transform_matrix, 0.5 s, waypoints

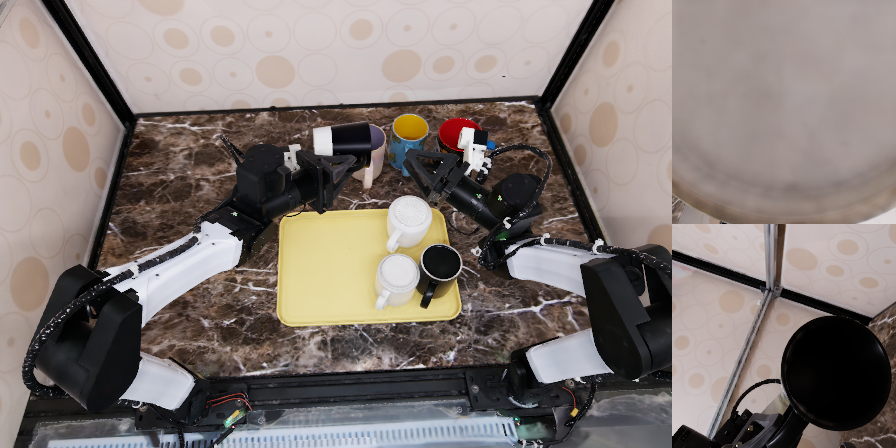R 353 -118 256, 63 76 15, 32 -7 -95, 45. L 353 -4 251, 56 -81 -19, 30 -1 95, 14. Camera -111 33 837, 51 -1 -86, -5 -100 -2
right matrix: 0.710 0.315 0.630 0.353 -0.644 -0.069 0.761 -0.118 0.284 -0.946 0.154 0.256; gripper: 0.045
left matrix: 0.774 0.301 0.556 0.353 0.586 -0.012 -0.810 -0.004 -0.237 0.953 -0.186 0.251; gripper: 0.014

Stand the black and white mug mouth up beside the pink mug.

right matrix: 0.715 0.316 0.623 0.409 -0.634 -0.083 0.769 -0.039 0.295 -0.945 0.141 0.262; gripper: 0.046
left matrix: 0.774 0.303 0.556 0.353 0.587 -0.013 -0.810 -0.004 -0.238 0.953 -0.188 0.250; gripper: 0.000
